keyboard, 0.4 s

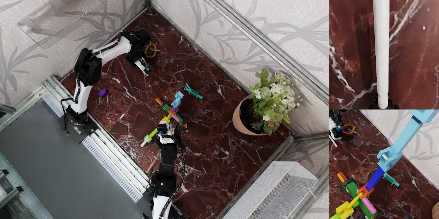R 35 888 121, 16 41 90, 93 -36 0, 36. L -155 1142 513, -1 100 -3, -75 -3 -66, 15. Camera 1166, 0 98 21, 100 0 0

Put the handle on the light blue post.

L> d8 r6 s24 q15 x15
